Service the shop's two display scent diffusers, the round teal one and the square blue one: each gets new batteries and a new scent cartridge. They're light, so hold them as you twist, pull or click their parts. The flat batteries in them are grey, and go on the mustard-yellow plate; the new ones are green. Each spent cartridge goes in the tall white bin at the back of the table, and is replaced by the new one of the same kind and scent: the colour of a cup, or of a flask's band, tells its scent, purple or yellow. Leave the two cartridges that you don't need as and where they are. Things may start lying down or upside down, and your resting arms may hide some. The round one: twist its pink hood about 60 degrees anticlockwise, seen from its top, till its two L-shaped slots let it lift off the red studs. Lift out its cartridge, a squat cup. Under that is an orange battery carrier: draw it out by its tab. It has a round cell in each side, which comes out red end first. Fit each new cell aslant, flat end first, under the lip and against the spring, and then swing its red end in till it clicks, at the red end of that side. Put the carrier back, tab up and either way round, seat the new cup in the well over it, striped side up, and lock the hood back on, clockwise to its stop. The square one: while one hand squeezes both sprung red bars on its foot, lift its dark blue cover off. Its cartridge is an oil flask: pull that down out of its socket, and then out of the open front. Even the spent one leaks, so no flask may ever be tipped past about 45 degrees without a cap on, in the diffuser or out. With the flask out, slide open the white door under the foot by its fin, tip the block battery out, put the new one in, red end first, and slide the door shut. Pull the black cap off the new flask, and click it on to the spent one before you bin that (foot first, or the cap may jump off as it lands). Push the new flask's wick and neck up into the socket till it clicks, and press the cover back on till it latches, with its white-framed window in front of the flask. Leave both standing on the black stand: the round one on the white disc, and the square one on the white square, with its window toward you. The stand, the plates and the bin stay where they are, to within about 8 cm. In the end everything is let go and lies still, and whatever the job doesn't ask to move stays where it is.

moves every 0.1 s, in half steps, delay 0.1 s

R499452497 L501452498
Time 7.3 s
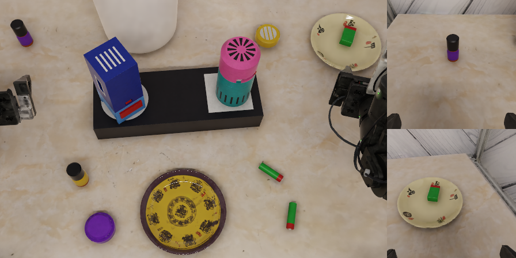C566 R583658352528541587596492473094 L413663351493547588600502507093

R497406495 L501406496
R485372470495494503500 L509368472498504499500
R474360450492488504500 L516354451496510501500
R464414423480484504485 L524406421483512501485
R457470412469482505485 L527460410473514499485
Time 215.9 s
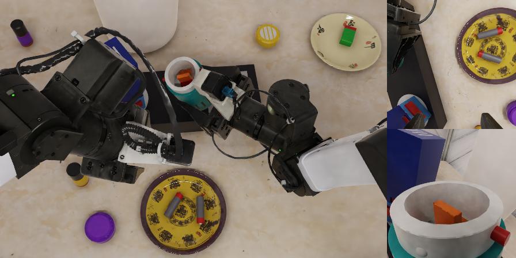C566 R498654344419516557551472581066 L481646308535592520481528406051

R477500513485464520490 L436568439485500533513
R479498514485466520490 L437562441486500531507
R480500515485466520490 L437560441486500531508
R481500513486466518490 L437558443486500531508
R482498511488468517490 L438556444486500529505
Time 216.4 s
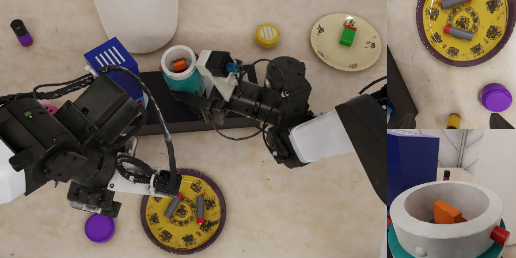C566 R494656350410511541540487591066 L472658300519598511477515404069

R487496502491474514490 L451540457488500523500
R490496499492478512490 L456534460489498520500
R492498499492480510490 L459530463492498518500
R492500504493482508490 L458534461489498520500
R496502505494484506490 L461530464490500518500
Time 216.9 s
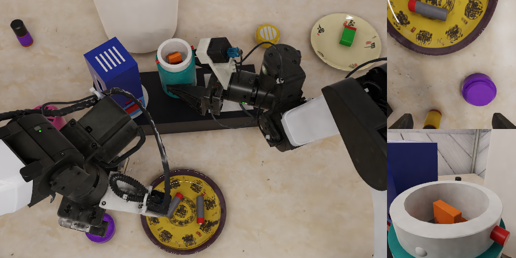C566 R491657353405506529529497596066 L466665294509599505475508403071

R499502502496486507490 L464526467492500516500
R499502502496488505490 L466526468492500516500
R500504500496488505490 L468524469492500516500
R499502502497490503490 L470522471492498516500
R501502504497490503490 L470522471491498516500
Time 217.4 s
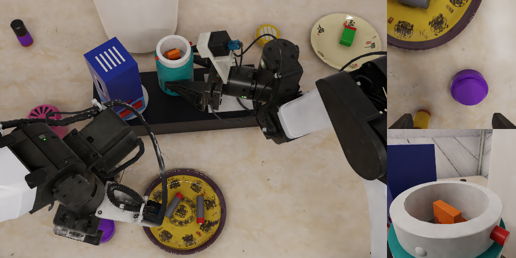C566 R490657354403503523523501597066 L463668292505600503475504403071

R501502503497492503490 L469522473491498516500
R504504501497494501490 L471520474491500514500
R505506497 L474516477494500513500
R505504497 L476514477494500513500
R504504499 L477512480494500511500
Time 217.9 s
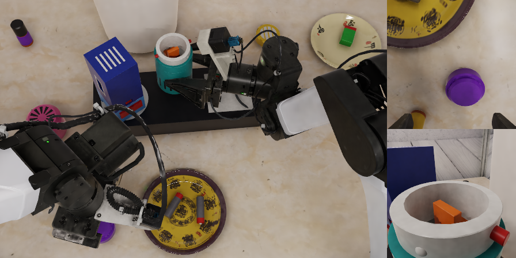C566 R490657355402502520520503598066 L462670291503600502475503403071

R504504499 L478512478494500511500
R504504501 L478512478494500511500
R502504501 L481508481495500509500
L487504489496498507500
L492500493
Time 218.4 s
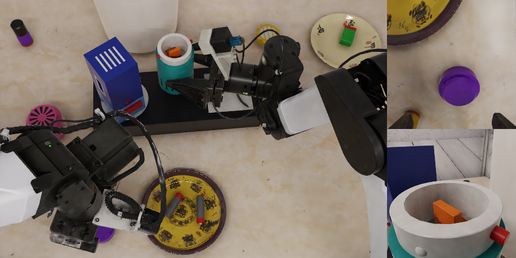C566 R490657355402502519519503598066 L460671289500600501474500403071

L495500496
hold
hold
hold
hold
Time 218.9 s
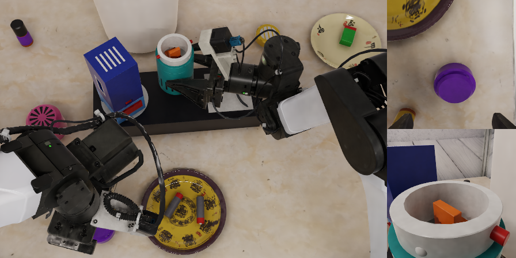C566 R490657355402502519519503598066 L459671288498600499475499403071

R500510500
R500516500502502501490
R500522500
R500516500
R500510500506502502490
R500506500507502504490
R499508502505502504490
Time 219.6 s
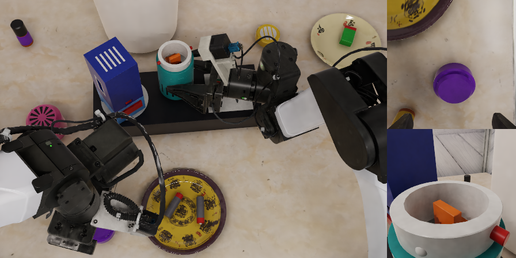C566 R490662355402503519519504598066 L459671288497600499475499403071

R499506502
hold
hold
hold
hold
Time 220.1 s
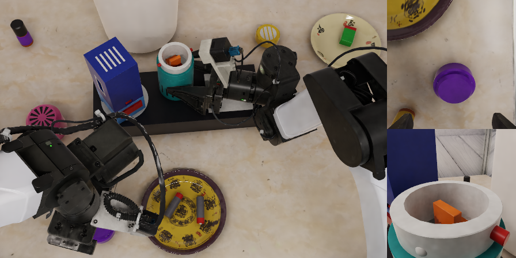C566 R490663355402501519519501598066 L459671288497600499475499403071

R500500500500502500522
R500500500500502500522
R500502500498500499515
R498508499
R498508499
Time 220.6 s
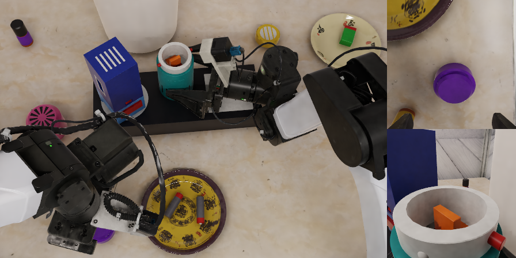C566 R491661355402500520520500598086 L459671288498600499475499403071

R499510497
R523510493
R544510489
R557510485
R545502485
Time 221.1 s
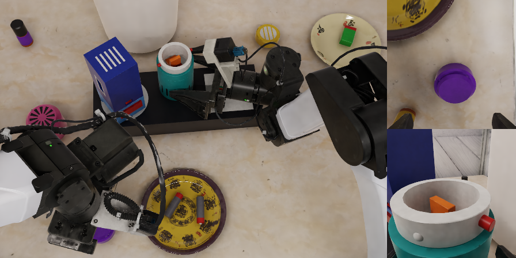C566 R494663355402501521521502598086 L459671288498600499475499403071

R535488484
R530488480
R532488481
R531488483
R526488485
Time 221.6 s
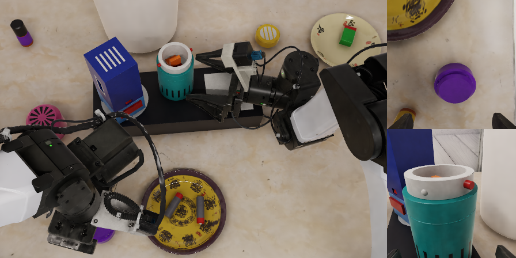C566 R500664354402501521521502598086 L459671288498600499475499403071

R524488485
R524488485
R524488485
R520488485
R513488487
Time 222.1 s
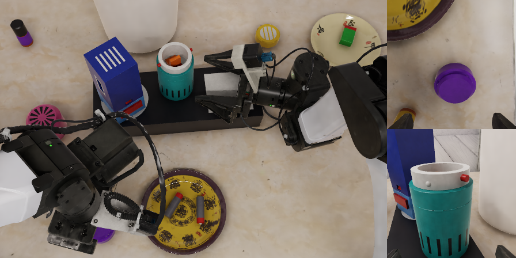C566 R504664354402501521521502598086 L459671288498600499475499403071

R508488488
R508488490
R508488490
R508488490
R505488491
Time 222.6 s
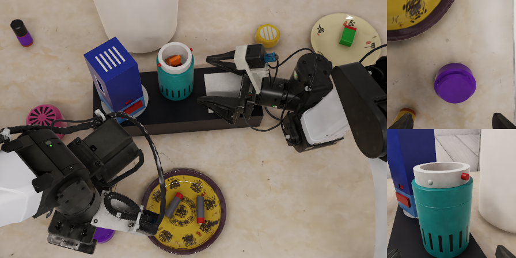C566 R505664353402501521521503598086 L459671288498600499475499403071

R502490494
R499494497
hold
hold
hold
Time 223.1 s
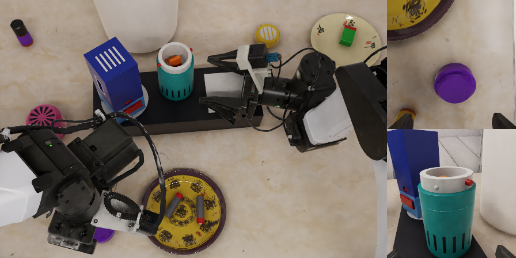C566 R506663352402501520520502598086 L459671288498600499475499403071

L501516496
L500534494
L498534493
L496540488
L499538491
L499540491
L497532491
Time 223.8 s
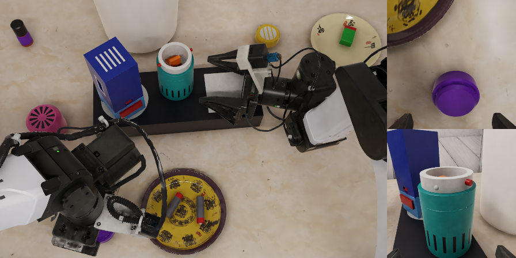C566 R506663352402501520520502598086 L460676288498600500475499403071

L496528492
L496526492
L495528490
L493530489
L495530490
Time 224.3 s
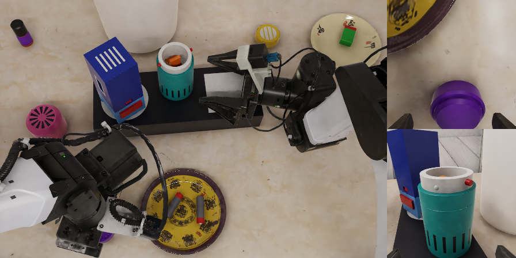C566 R506663352402501520520502598086 L460680289498600500475499403071

L495526490
L493520489
L493514489
L491512489
L491512489
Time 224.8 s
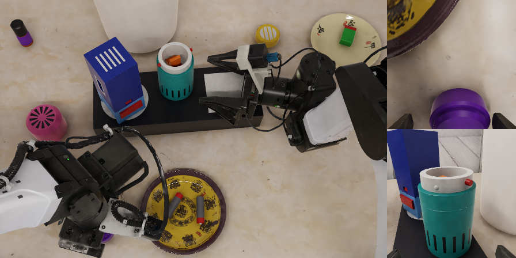C566 R506663352402501520520502598086 L460682289499600500475500403071

L490512486
L491508489
L496504492
hold
hold
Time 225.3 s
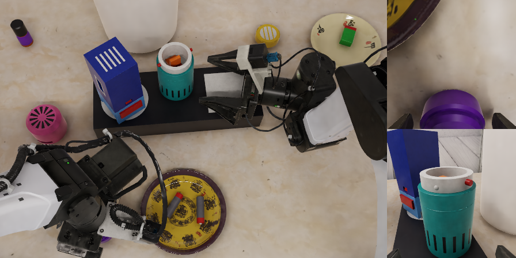C566 R506663352402501520520502598086 L459684287497600499475499403071

hold
hold
L500500500500500500460
L500500500500500500460
L500500500500500500460
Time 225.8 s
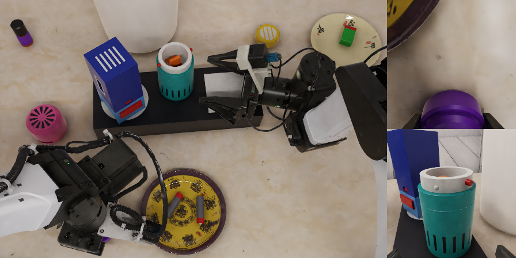C566 R506663352402501520520502598086 L459684287497600499475499403052

L500500500500500500460
L500500500500500500460
L500500500500500500460
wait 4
R498472480486504504500 L500460500
R494444460470508507500 L500420500
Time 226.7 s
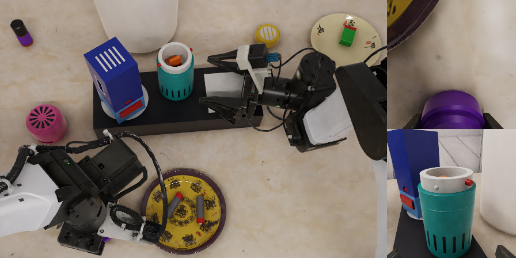C566 R506663352402501520520503598086 L459684287497600499475498403051

R495424444459510510500 L501416503
R492414442458512513500 L504430506
R492442460465510512500 L495464496
R499462458456512511495 L498468499498498487490
R505468453452512512495 L512458514500494468490
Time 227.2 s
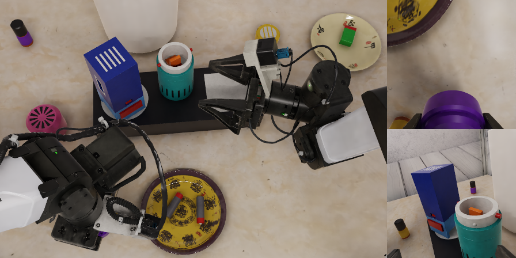C566 R505648341403499524523522595085 L460674287498600499475499403051

R506474458459510510500 L517458518502494467490
R502466454460510512500 L520454523502494461490
R504472451455512515500 L524454523502496456490
R503476440446514516500 L528446530503494446490
R500472441446514518500 L534442532506494443490
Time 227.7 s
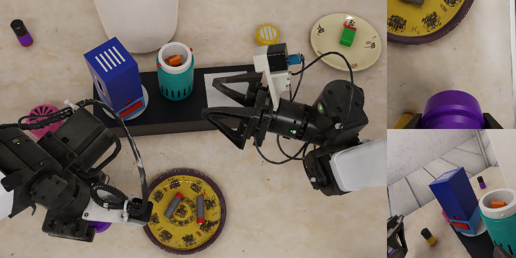C566 R506642330404499529525547585082 L461668290517598498483501401051

R495472452445516520500 L536442531505496441490
R493478458443516519500 L537444527505496439490
R488486465441516519500 L537442529505496439490
R485488470441518519500 L539436530508496437490
R480492479440518516500 L542432533510496436490
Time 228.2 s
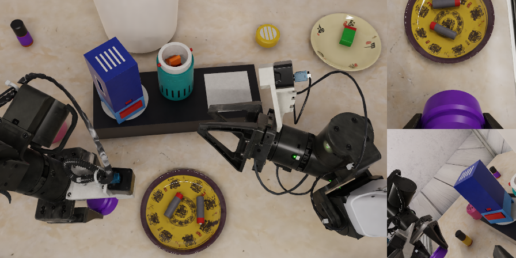C566 R504634318406497534522572566082 L464661295548588501494505400051

R476494484440518516500 L539430534511494434490
R472498491438520515495 L539428534511494434490
R466498493438520515495 L538424538511492434490
R463492498441520514500 L538420538511492434490
R463480503443522515500 L536416539511490434490
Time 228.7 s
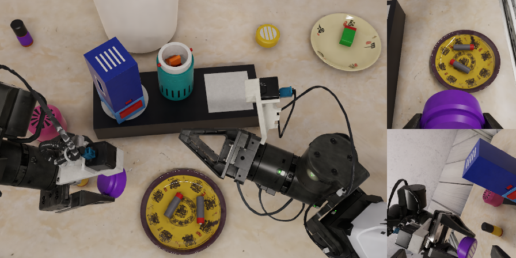C566 R497632311408502539517592536077 L469653300574567507505505400051

R463472505446522518500 L533414540514490433490
R461474502446522518500 L531410540514490433490
R476486509460518512500 L529406541516490434490
R491492514475514506500 L528400543517490434490
R501494515488512504500 L524398544521490437490
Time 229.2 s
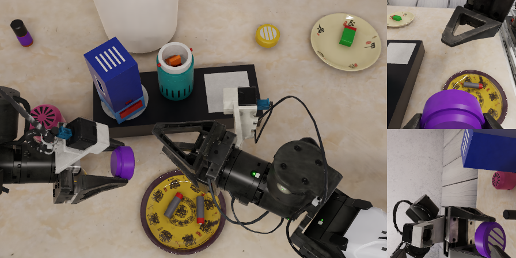C566 R489629308411507544511599505077 L475647305591539515516499401051

R501490511495508503500 L520400542521490442490
R501482511501506504500 L515406537521492450490
R499480508503504505500 L510418527523496463490
R498478506504502506500 L506420521525496468490
R499484504 L505428516524496472490
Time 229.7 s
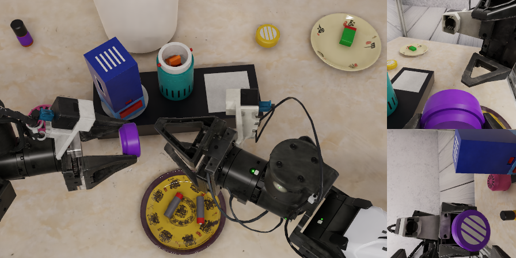C566 R489630310413510548511599500077 L478639311596514523523494403051

R499488502 L504440514521494473490
R498492499 L504444512519494475490
R498492499 L504442514519492475490
R498492499 L503442516520492477490
R498496499 L500448513519492481490
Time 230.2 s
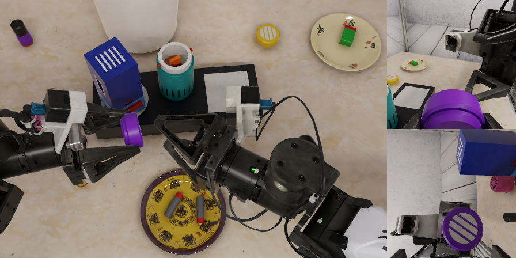C566 R489629310413508548510600501077 L479634312597501524524492403051

L497456509519492487490
L496462507518492491490
L496470507515494492490
L496472507515494494490
L496474507515494494490
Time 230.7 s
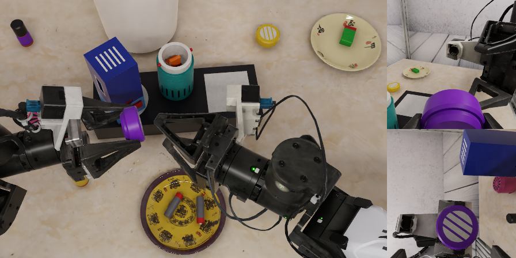C566 R489628310413507548509600502077 L480631313597496524524493403051

L496478507512494496490
L498484506509496497490
L499490504507496498490
L499494502
hold
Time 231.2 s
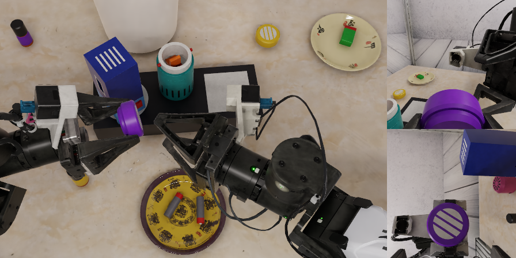C566 R489628310413507548509600502077 L479629314596493527527498404051

hold
hold
hold
R485500508499498497500
R472498516499496497500
R474496515
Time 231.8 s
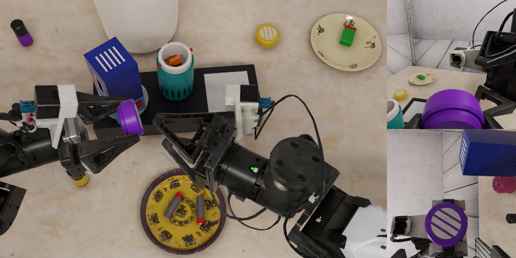C566 R488628311413507548509600501077 L479628314596493527527498404051

R475500513
R477502511
R473504512
R482500509
R485498506
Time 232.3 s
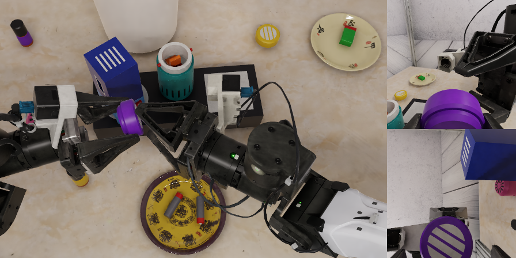C566 R483628314412509547510599501077 L479628314596492527527499404051

R487496506
R484496510
R484498510
R484496510
R487496508
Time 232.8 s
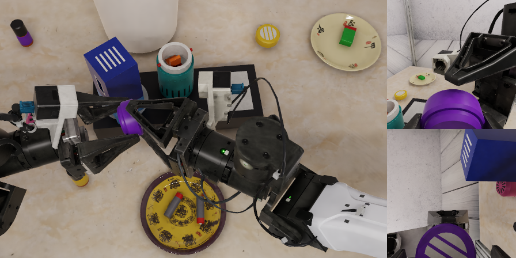C566 R480628315412509546511599500077 L479628314596493527527499404051

R491494508
R498494506
R501496504
R501496504
R501496503
R501498503
hold
R499498502501500498460
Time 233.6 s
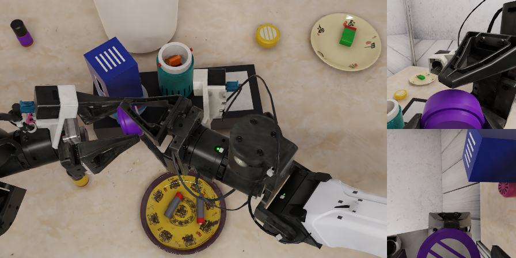C566 R478628316412508546510599501077 L479628314596493527527498404051

R499500502501500498460
R499500502501500498460
R499500502500500500460
R499500502500500500460
R499500502500500500460
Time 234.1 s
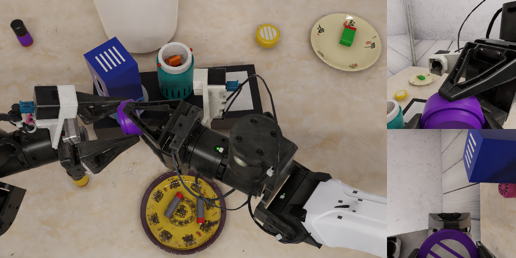C566 R478628316412509546510599501051 L479628314596492527527499404051

hold
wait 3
L500500500498502499521
L500500500498502499521
L500500500500502500519
R503500497
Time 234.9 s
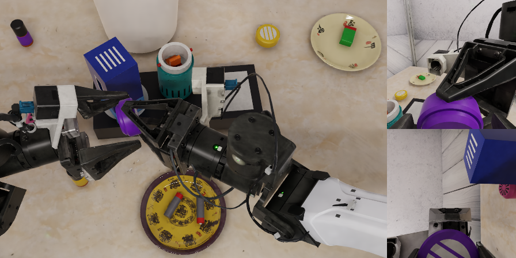C566 R478628317412508546510599502051 L479628314596493527527499404070

R503502497
R503502497
R503502497 L480502498
R503502497 L465504493
R503502497 L457506490
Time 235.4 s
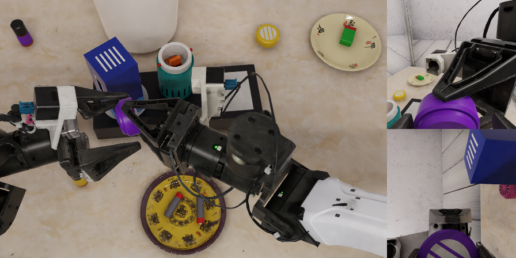C566 R478628317412508546510599502051 L478628313596493526526499403071

R503502497 L468502487
R503502497 L475496486
R503502497 L477494486
R503502497 L475496487
R503502497 L477496488
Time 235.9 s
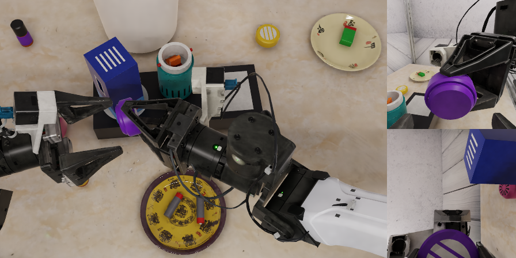C566 R478628317412508546510599502051 L472630312596493526526498403071

L478496489
L478494489
L478496491
L482496490
L490496492
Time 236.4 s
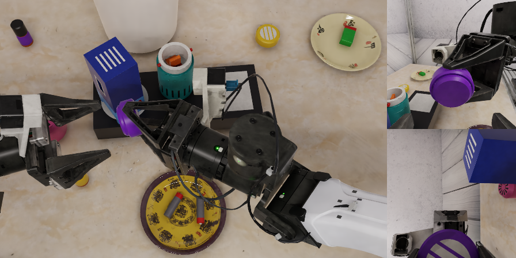C566 R478628316412509546510599501051 L469630311596492526526498403071

L496498494
L495498496
L494498498
L496500499
L496498499
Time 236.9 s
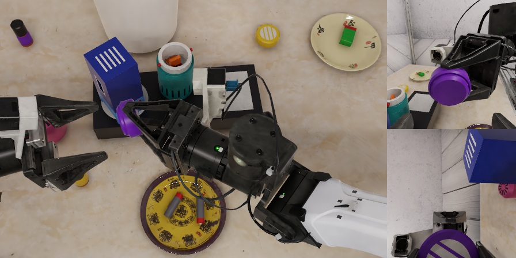C566 R478628316412509546510599501051 L468629310597492525525499403071

hold
hold
hold
hold
hold
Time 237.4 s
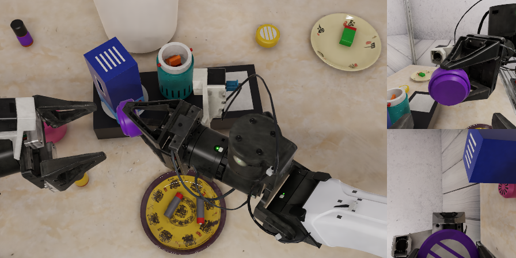C566 R478628316412509546510599501051 L468629310596492525525499403071

R506498513505500485490
R513494525510500470490
R515488532516498459490
R513480542519498454490
R514488540519496449490
R515502537518494445490
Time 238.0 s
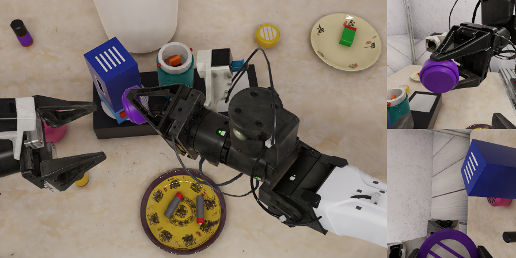C566 R480625321415520548527596507051 L468629310596492525525499403071

R520510534517494442490
R520512534517494440490
R522516537517496440490
R520522540516496440490
R524534544516498438490
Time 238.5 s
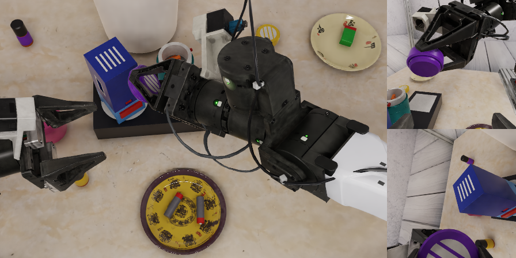C566 R483622327422539549553583518051 L468629310596492525525499403071

R527540547514500437490
R529540545516500438490
R529538547516500440490
R531538548517500440490
R530540550517500440490
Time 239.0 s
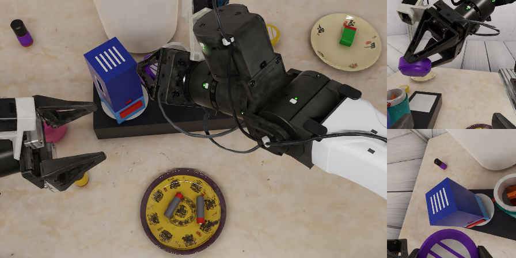C566 R486626334437557553576559526051 L468629310596492525525499403071

R532540550517500440490
R531540552517500440490
R532538550518502445490
R529534545517502449490
R527528540514502456490
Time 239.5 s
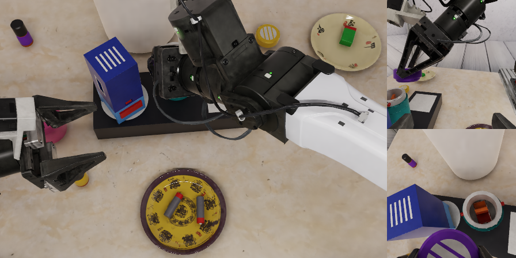C566 R490632341456568558590530532051 L468629310596492525525499403071

R519518532511500468490
R514512528509500473490
R513510525508500475490
R510512528508502475490
R512516529508502475490
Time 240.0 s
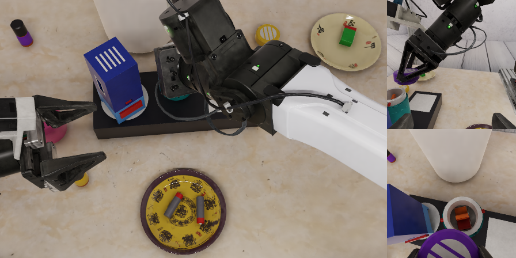C566 R493635345467571562593513534051 L468629310596492526526499403071

R510518527509502473490
R509516524507502477490
R506508519506502483490
R503504516504502489490
R502502513502502492490
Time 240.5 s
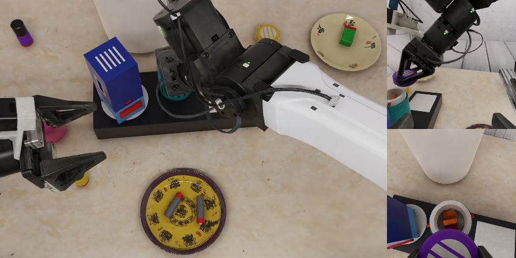C566 R495637347475572565594503534051 L468629310596492526526499403071

R500502513500502494490
R500504513500502494490
R499504510
R501506504
R502506501
